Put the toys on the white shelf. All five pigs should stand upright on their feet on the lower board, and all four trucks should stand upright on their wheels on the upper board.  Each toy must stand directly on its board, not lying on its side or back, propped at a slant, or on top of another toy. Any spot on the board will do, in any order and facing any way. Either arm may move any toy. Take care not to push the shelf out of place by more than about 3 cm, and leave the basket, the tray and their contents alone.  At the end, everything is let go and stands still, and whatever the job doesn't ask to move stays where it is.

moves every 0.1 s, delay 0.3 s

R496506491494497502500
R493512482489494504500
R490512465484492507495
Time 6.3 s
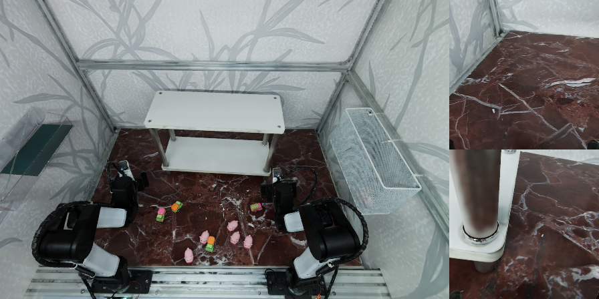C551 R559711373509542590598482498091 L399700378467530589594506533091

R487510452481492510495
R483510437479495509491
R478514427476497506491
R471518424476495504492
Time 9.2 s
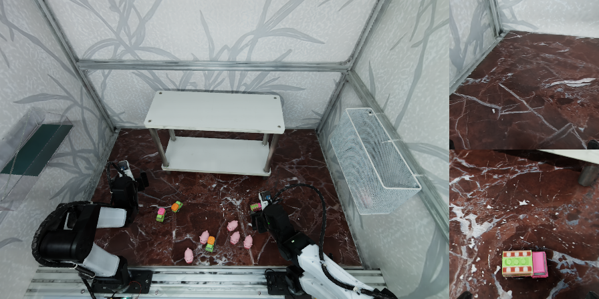C551 R538710340479563575596500527076 L399700378467530589594506533091

R489503520505497503500
R491501514504497502500
R494502509502498501500
R495500506501498501495
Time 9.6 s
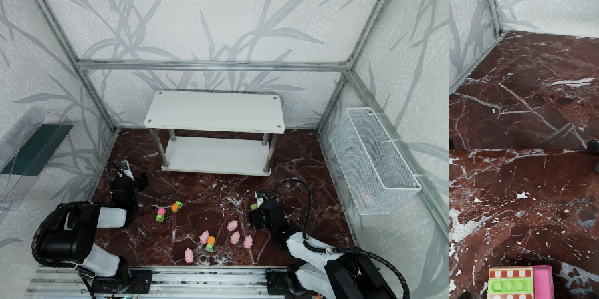C551 R536719344480567571596499528076 L399700378467530589594506533091

R496499504501498500495
R496498503501498500491
R497498503500498500491
R497499502500497500491
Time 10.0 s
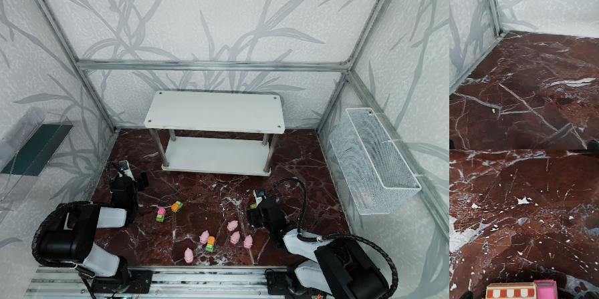C551 R536721347479566572596499529073 L399700378467530589594506533091

R496499502500497500491
R497498502500498500491
R497497503500498501491
R498496503501499501491
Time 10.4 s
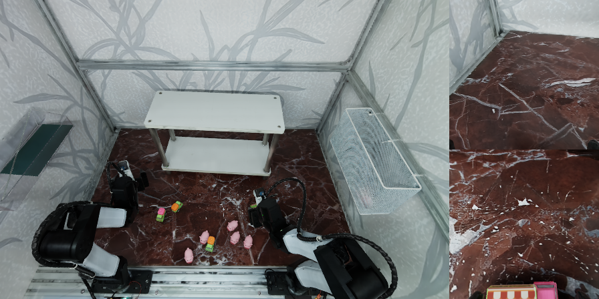C551 R535721347479566572596499529059 L399700378467530589594506533091

R498497502501499501491
R499499501500500500491
R499499501500500500491
R499499501500500500495
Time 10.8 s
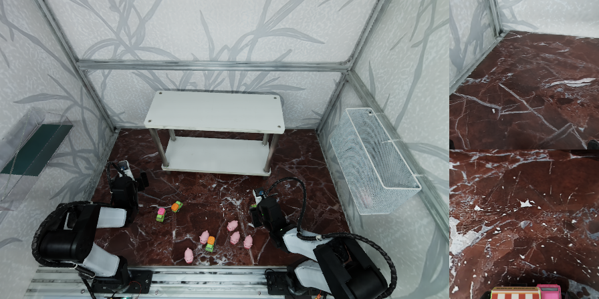C551 R535721347478566571595499530047 L399700378467530589594506533091

R500500500500500500495
R504504493495501498495
R508507486490501495506
R510491486489502494500
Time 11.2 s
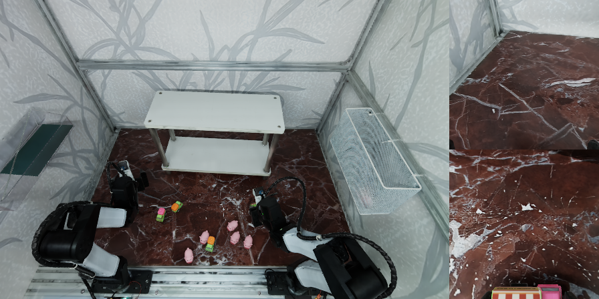C551 R535720348477566572595499531046 L399700378467530589594506533091

R511475488490503495500
R510452495493505496500
R511441499493506496500
R512437501493508496500
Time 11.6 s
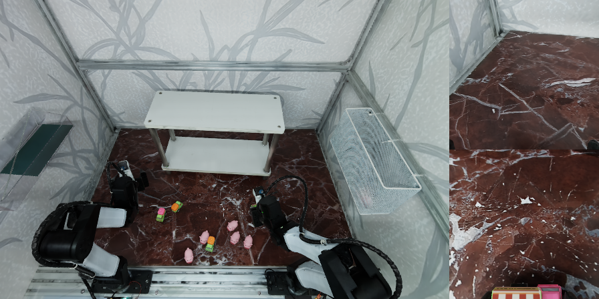C551 R535717346479569569595498531046 L399700378467530589594506533091

R514436501493509496500
R515438499493509496500
R515437499493508496500
R514438500493508496500
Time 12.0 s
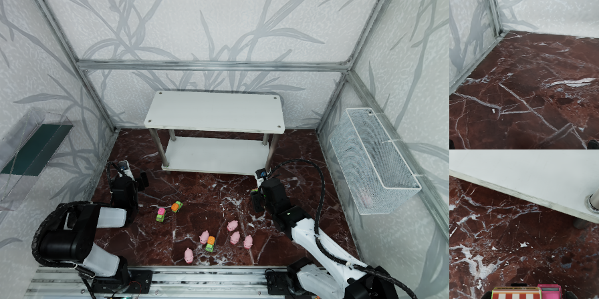C551 R534692352479566572596499528046 L399700378467530589594506533091

R514440500492507496500
R513441500492506496500
R513441501492506496500
R512443505493504496500
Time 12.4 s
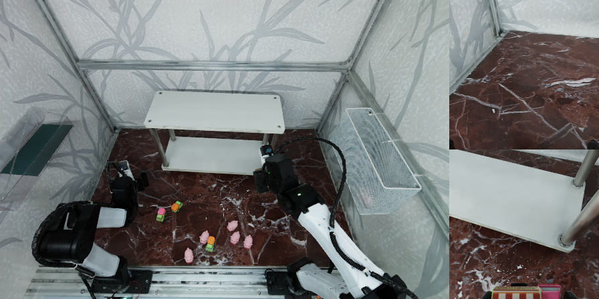C551 R534664357482564574597499524046 L399700378467530589594506533091

R511445508493503496500
R511453519494502497500
R508458528496501498500
R506472547500501500500
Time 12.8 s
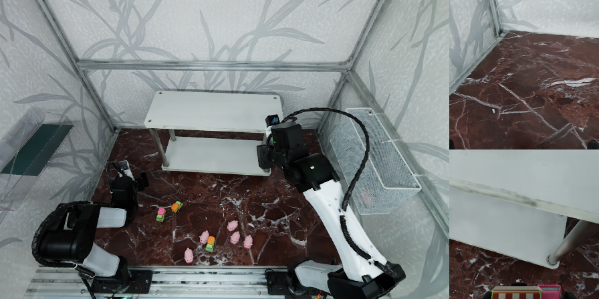C551 R535637362485563576598499520046 L399700378467530589594506533091

R502481563504501501500
R501502565505502501500
R500515562505502501500
R501526541
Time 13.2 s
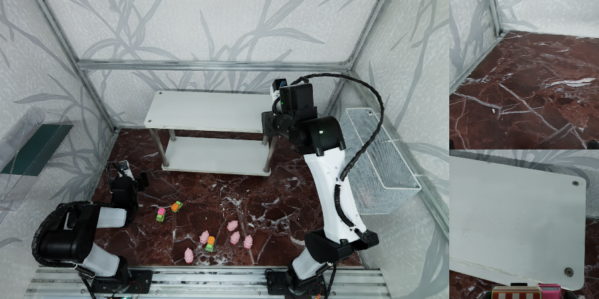C551 R538618377487558580599500516046 L399700378467530589594506533091

R501525529503501501500
R501524513500501500500
R502513499500501500500
R503498494
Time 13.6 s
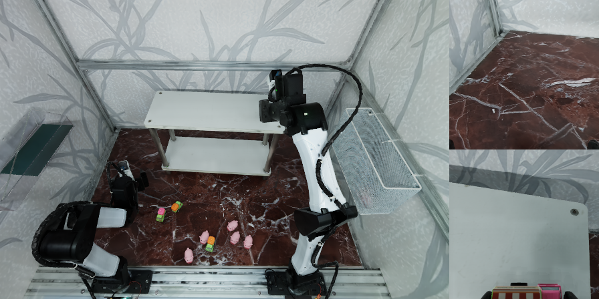C551 R538627395489559580599499514046 L399700378467530589594506533091

R503498492
R503498494
R503498495
R503498495
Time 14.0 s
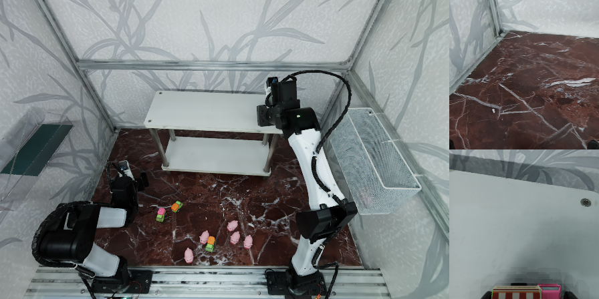C551 R538633397490560579599499514046 L399700378467530589594506533091

R503498495
R503498495
R502498496
R502498498
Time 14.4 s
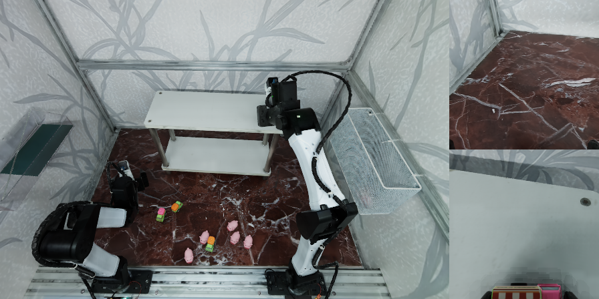C551 R538633397490560580599499514046 L399700378467530589594506533091

R502498498
R501499499
hold
hold
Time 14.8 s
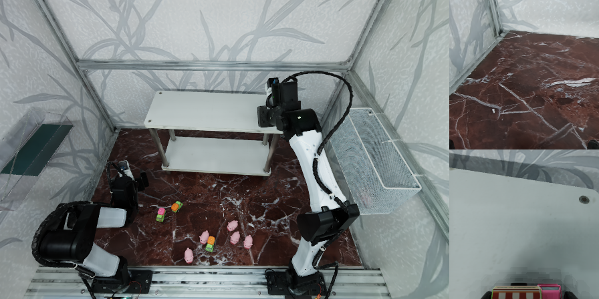C551 R539633396489560580599499514046 L399700378467530589594506533091

hold
hold
R500501500499500500525
R500501500499500500525
R500500500500500500515
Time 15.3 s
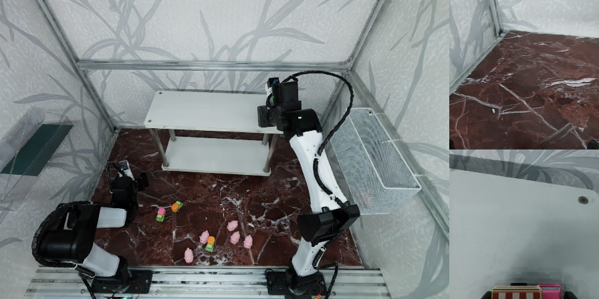C551 R539632396489559580599499514046 L399700378467530589594506533091

hold
hold
hold
R503501491496501499500
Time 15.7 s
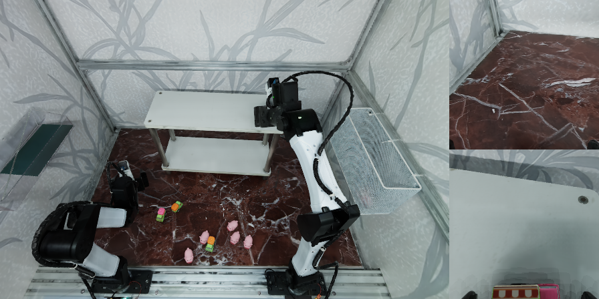C551 R539633396489559580599499514070 L399700378467530589594506533091

R506502482493501498500
R508488471494504499500
R508475464496506499500
R496469455501508501500
R482471450504508502500
R465495444502506503495
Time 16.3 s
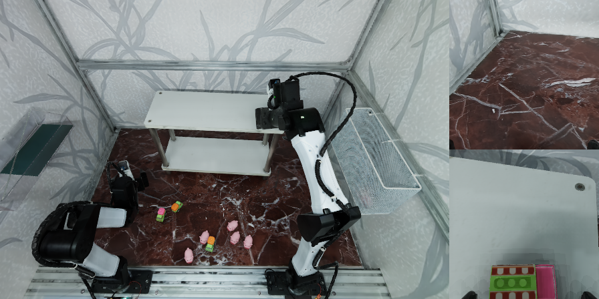C551 R540631392491563577599499512070 L399700378467530589594506533091

R460513445501505503495
R461536448498505502492
R461543454498506503495
R462548457499506503500
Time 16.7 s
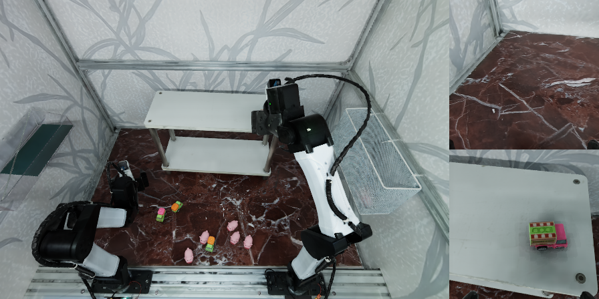C551 R532622374492560580600501509067 L399700378467530589594506533091

R462549457499506503500
R463551457499506504500
R463550456499506504500
R463552456499506504500
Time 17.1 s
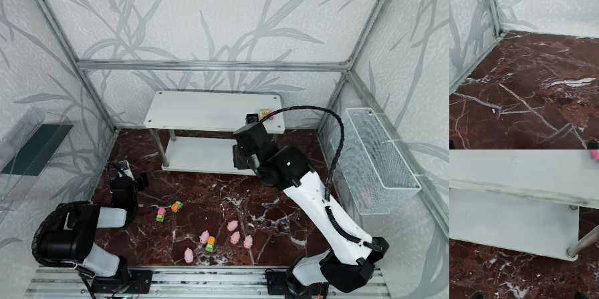C551 R518638354491566575599501512061 L399700378467530589594506533091

R462553455499506504500
R462555454499506504500
R461558454499506503500
R460562453499505501500
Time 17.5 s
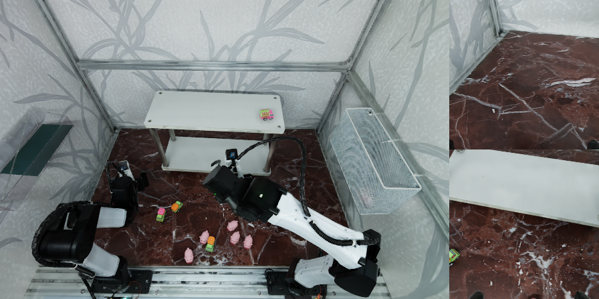C551 R504656337488569571599502514061 L399700378467530589594506533091

R460563452498505501500
R462562450499504500500
R464562449499504500500
R466562450500503498500
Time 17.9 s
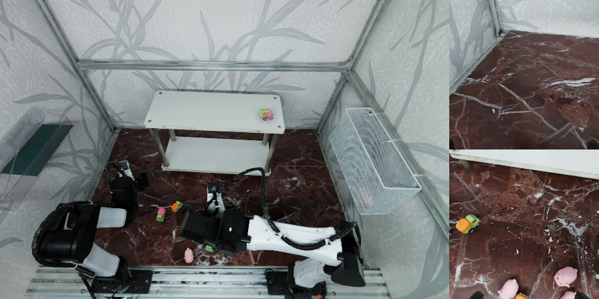C551 R490674319485572568599505516061 L399700378467530589594506533091

R468561451500502497500
R472552461502501496500
R474542468502499498500
R485529483503499497500
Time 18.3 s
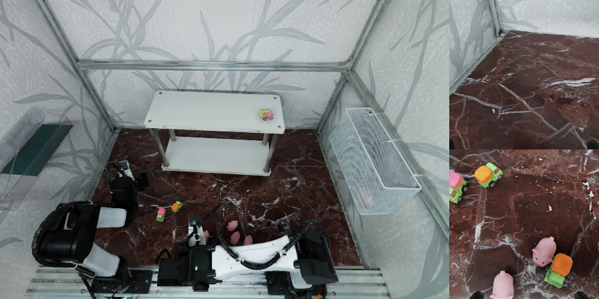C551 R477694301485576564598505517061 L399700378467530589594506533091

R495523493504498494500
R500514499504498493500
R502510500504498494500
R503506500504498494500
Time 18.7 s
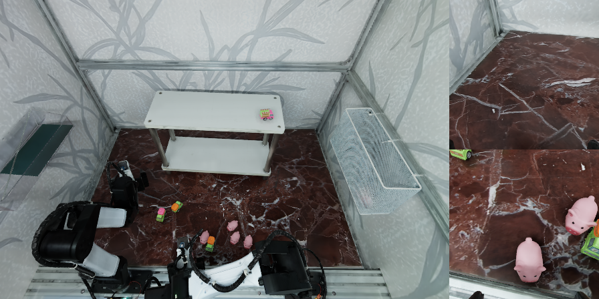C551 R469706292485576563598504518061 L399700378467530589594506533091

R504506500504499494500
R505506500505499493500
R505506500505498493500
R506506501504499494500
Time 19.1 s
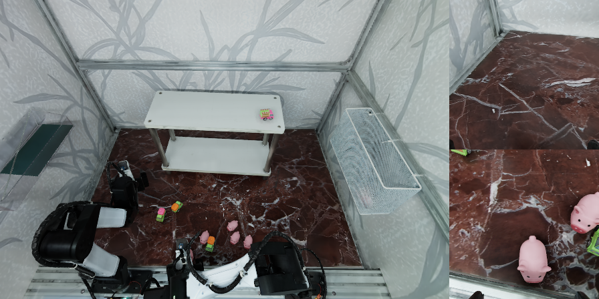C551 R468708291486576563598504518061 L399700378467530589594506533091

R507503502504499495500
R505500503503499497500
R504500502502500498500
R502501501
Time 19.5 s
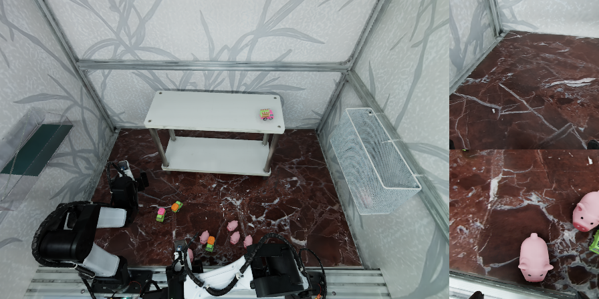C551 R468709291487576564598501519061 L399700378467530589594506533091

R502502500
hold
hold
hold
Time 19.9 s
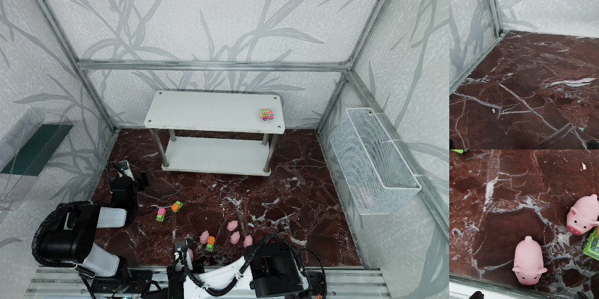C551 R469709292488575565598499519061 L399700378467530589594506533091

R497505501500497501500
R494509501499495502500
R493519510499495502500
R490525518499496503500
R490525522499498503500
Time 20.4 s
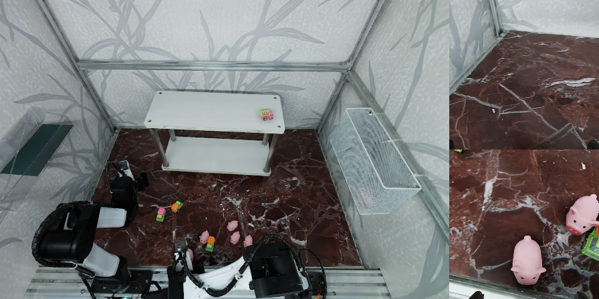C551 R469709292489575566598498519061 L399700378467530589594506533091

R491524523
R493518516499501502500
R496513511
R496508506499501502495
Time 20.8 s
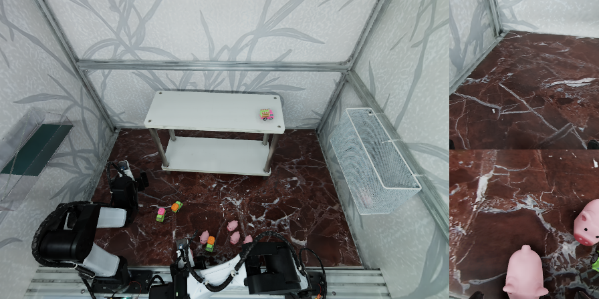C551 R469717296487574566597496523061 L399700378467530589594506533091

R497504504498501502495
R498503504498501501491
R498502503498501501491
R498502503499501501491
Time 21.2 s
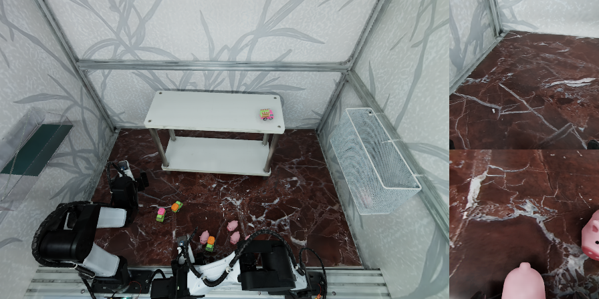C551 R469721299488574566597496523057 L399700378467530589594506533091

R498502503498500501491
R497502502498500502491
R498502501499500502491
R499502499498500501491
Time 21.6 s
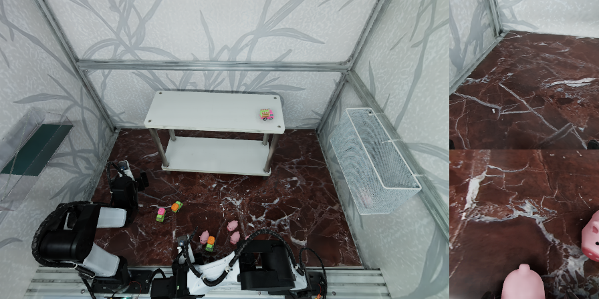C551 R469721299488574566597496522044 L399700378467530589594506533091

R500502498499500500491
R501501498499500500491
R501501498499500500491
R501501498499500500491
